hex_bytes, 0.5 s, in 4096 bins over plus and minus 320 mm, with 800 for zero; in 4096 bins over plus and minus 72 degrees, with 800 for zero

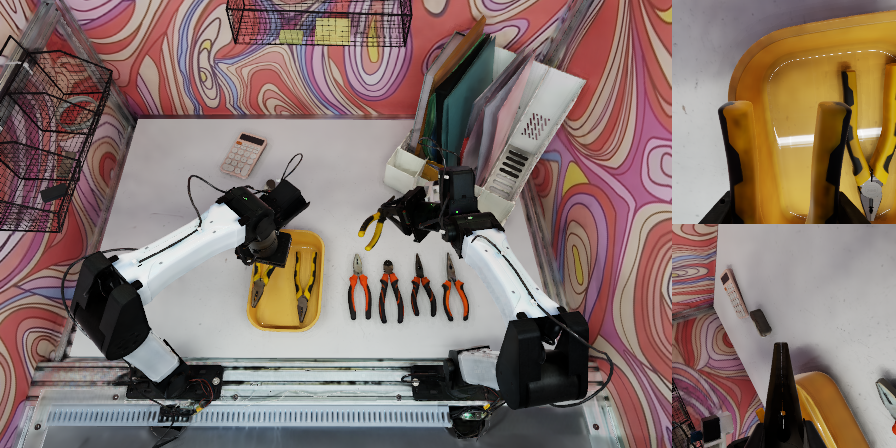R 112 767 443, -66 59 47, 36 79 -50, 20. L -154 818 359, -7 99 15, 98 9 -18, 51. Camera 933, 0 88 47, 100 0 0

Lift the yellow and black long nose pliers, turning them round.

8258027AF8AC7F17FAFFF7FE859823808809808E0F
